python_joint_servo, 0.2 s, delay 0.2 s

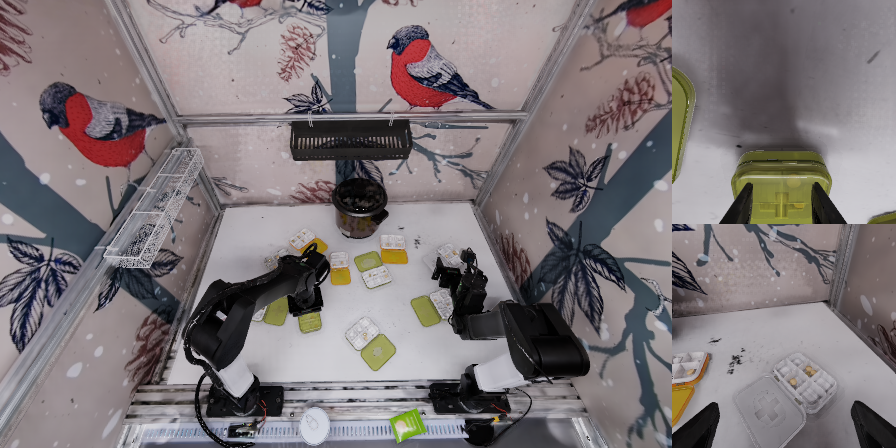R joints 0 87 13 60 11 3, 367 -336 107, 95 -18 -23, -19 -98 -1, 91. L joints -32 97 60 -53 3 -45, 238 146 35, -2 -2 -100, 22 -98 1, 37. Camera -118 50 887, 65 0 -76, -1 -100 -1
right.servo_j([-0.008, 1.523, 0.236, 1.043, 0.189, 0.048])
right.gripper.move(0.091)
left.servo_j([-0.565, 1.700, 1.042, -0.924, 0.049, -0.782])
left.gripper.move(0.037)

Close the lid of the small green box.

left.servo_j([-0.571, 1.586, 1.058, -0.946, 0.023, -0.785])
left.gripper.move(0.036)
